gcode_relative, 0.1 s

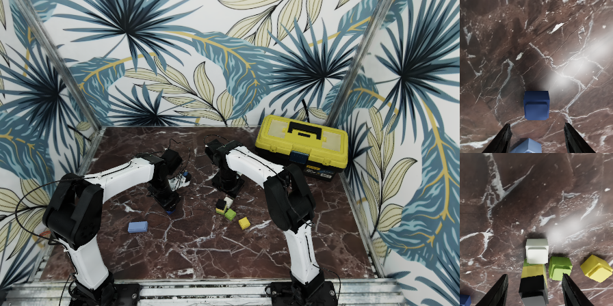R 327 -74 75, 1 1 -100, -56 -83 -1, 55. L 295 152 56, -1 1 -100, -71 -71 0, 57. Camera -125 -67 881, 62 -2 -78, -1 -100 1

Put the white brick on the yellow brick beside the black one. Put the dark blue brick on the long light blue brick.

T1 G91 G1 X-0.1 Y0.4 Z-1.2 A0.0 B0.0 C0.0 S55.5
T2 G91 G1 X0.0 Y0.0 Z0.0 A0.0 B0.0 C0.0 S58.0
